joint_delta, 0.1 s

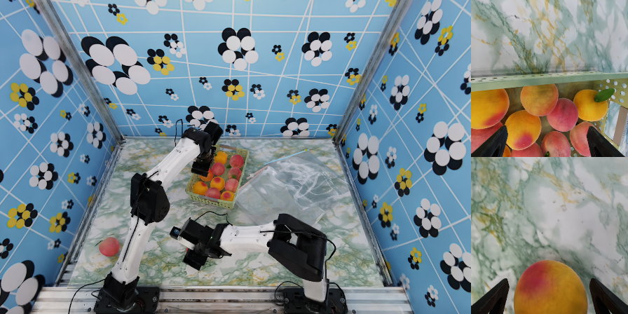R joints 69 108 64 -17 0 -1, 154 103 38, 16 45 -88, 94 -35 -1, 82. L joints -29 140 138 -75 -14 -105, 479 87 121, 31 10 -94, 93 -24 28, 82. Camera -118 -50 904, 63 1 -77, 1 -100 0

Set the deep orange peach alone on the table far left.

R497496486523505498501 L498515507484484512501
